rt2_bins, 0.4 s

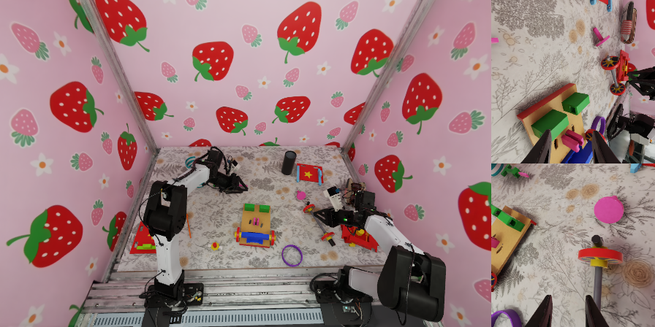R 268 -265 95, 50 58 -65, 43 -81 -40, 31. L 377 58 119, -2 -80 -60, -25 -58 77, 37. Camera -132 66 863, 67 -2 -74, -2 -100 1

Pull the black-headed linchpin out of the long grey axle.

0 132 115 114 134 131 114 175 134 127 128 140 171 164 180
